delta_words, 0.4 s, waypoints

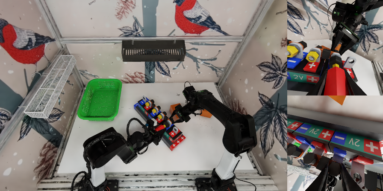R 168 746 430, -64 76 -13, 56 35 -75, 26. L 106 751 382, 79 3 61, 59 -27 -76, 32. Camera 887, 0 77 64, 100 0 0

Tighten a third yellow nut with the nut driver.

R right 1 down 3 tipright 1 close 26 L right 3 up 1 away 5 tipaway 41 tipleft 31 close 32
